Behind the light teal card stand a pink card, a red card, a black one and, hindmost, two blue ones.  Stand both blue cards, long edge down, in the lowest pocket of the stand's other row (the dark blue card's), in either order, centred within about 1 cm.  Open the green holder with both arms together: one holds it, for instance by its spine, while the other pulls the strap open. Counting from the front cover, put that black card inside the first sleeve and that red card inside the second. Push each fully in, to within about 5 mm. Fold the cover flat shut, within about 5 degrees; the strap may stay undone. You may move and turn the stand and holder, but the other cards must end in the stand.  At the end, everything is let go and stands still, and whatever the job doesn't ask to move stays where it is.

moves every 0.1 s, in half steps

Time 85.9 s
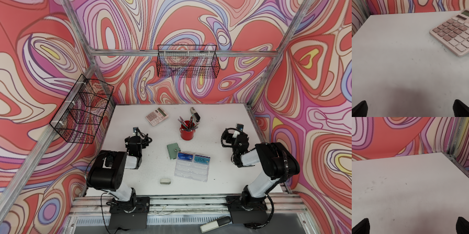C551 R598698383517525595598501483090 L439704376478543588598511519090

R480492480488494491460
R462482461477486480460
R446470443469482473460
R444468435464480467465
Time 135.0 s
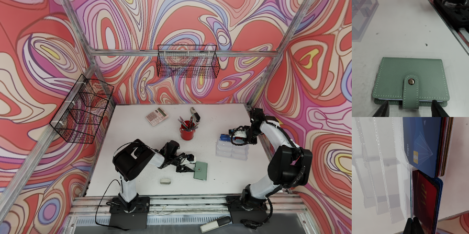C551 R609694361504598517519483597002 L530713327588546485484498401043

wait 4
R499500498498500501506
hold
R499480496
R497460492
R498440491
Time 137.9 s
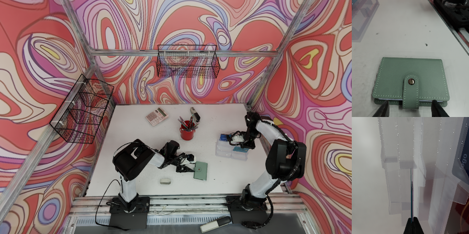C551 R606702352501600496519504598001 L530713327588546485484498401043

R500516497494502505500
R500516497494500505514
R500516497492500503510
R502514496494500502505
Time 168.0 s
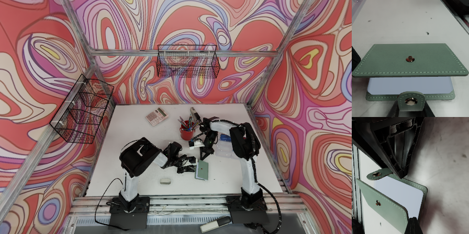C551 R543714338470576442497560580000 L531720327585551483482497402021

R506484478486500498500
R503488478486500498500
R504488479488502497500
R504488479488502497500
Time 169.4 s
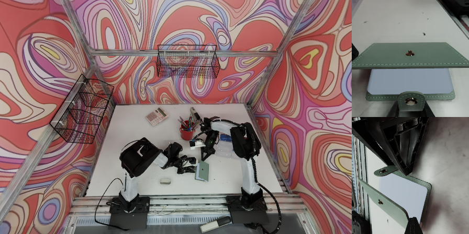C551 R545712337470573439499564577000 L532720325584550482481497402021

R498500494 L499500508
R498500494 L501500507
R499500496 L501500507
R499500496 L501500507
R499500496 L501500507
R517492492504500495500 L501500507
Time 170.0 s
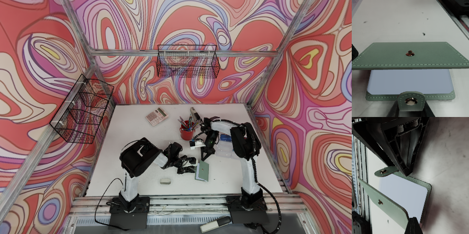C551 R545712336469573439499564577000 L532720325584550481481497402021

R531482488509502488500 L501500507
R549480488516504482500 L501500507
R561480491523502474500 L500500513
R569494492525502468500 L501500514503494500500
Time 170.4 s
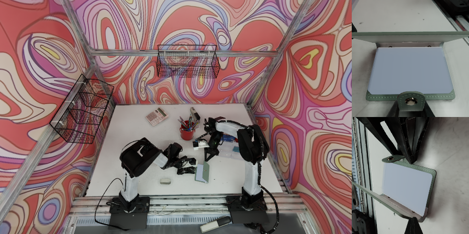C551 R550708334470578445503559581000 L532720324584550480479496402021

R575504495525502463500 L501500517501492502500
R550510502529508462500 L501500517501492502500
R527512509535514460500 L501500517501492502500
R505512514542518462500 L501500517501492502500
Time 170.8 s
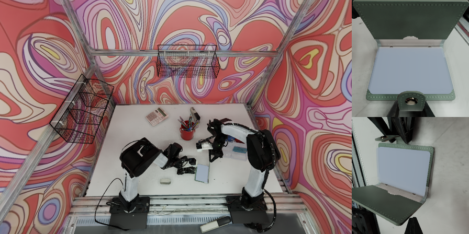C551 R555707332477586454513550586000 L532720324584550480478497402021

R492510516546520464500 L501500517501492502500
R492510506543528467500 L501500517501492502500
R494510495538536468500 L501500517501492502500
R503512485532542470500 L501500517501492502500
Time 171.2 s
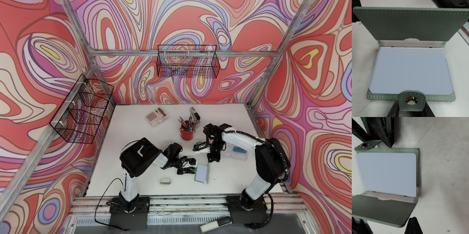C551 R554707332488597478529524593000 L532720324584550480478497402021

R513516477528546474500 L501500517501492502500
R533522477523550477500 L502500519500490503500
R550530479520552480500 L502498519500490503500
R555542480514550482500 L502500519500490503500
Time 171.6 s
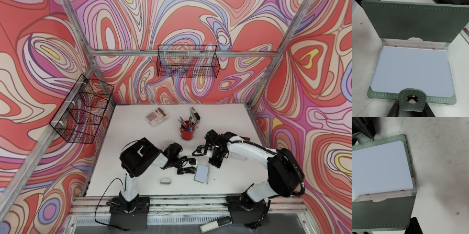C551 R559709325495599488550513585000 L532720326585550482481498402021

R548546490512544483500 L501500517500492503500
R520528542529540492500
R504520573542532498500 L502500486497506500500
R499520580543526500500 L501500484497506500500
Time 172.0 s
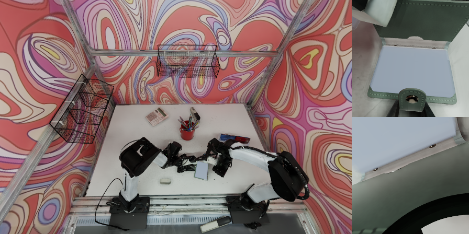C551 R565714316501598482563514577000 L531720328585551487485498401021

R499522580542524498500 L501500484497506500500
R500522576539522498500 L500500487497506500500
R494514581540516499500 L500500487
R489514584540512502500 L500500487
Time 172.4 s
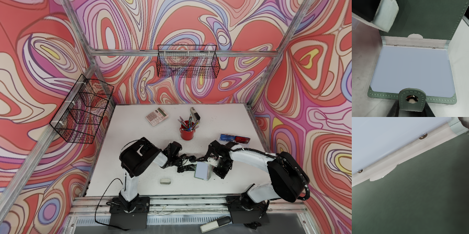C551 R567717315503598483568511573000 L531720329585551486485498401021

R486514587538510503500 L499500488
R487518584538508503500 L499500488
R485516582537508502500 L499500488
R486514579535508503500 L500500490
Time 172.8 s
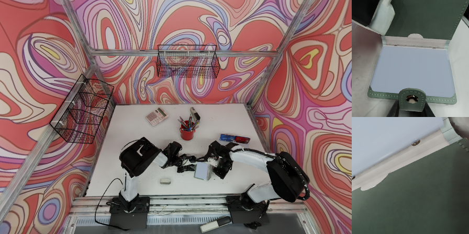C551 R567719316502599485568510572000 L531720328585551486484498401021

R486508579534508501500 L500500490
R486508579534506501500 L499500493
R487506578534506501500 L501500494
R487506578534506501500
